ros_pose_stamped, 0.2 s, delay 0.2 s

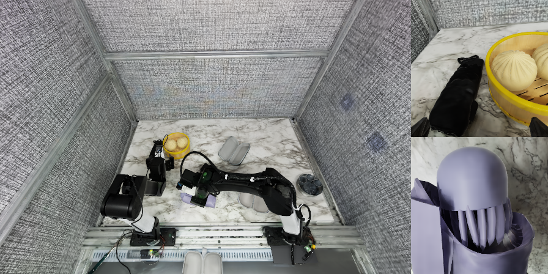R 155 100 57, 6 19 -98, 96 -30 0, 52. L 380 317 84, 91 20 -35, 16 -98 -14, 92. Camera -144 50 885, 64 2 -77, 0 -100 -2
right_pose: {position: {x: 0.1549, y: 0.0999, z: 0.0565}, orientation: {x: -0.801, y: -0.591, z: -0.079, w: 0.059}}
right_gripper: {position: 0.0521}
left_pose: {position: {x: 0.3803, y: 0.3170, z: 0.0836}, orientation: {x: -0.821, y: -0.028, z: -0.560, w: 0.104}}
left_gripper: {position: 0.0924}

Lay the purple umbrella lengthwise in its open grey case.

right_pose: {position: {x: 0.1590, y: 0.0707, z: 0.1510}, orientation: {x: -0.852, y: -0.510, z: -0.100, w: 0.062}}
right_gripper: {position: 0.0405}
left_pose: {position: {x: 0.3803, y: 0.3170, z: 0.0836}, orientation: {x: -0.821, y: -0.028, z: -0.561, w: 0.104}}
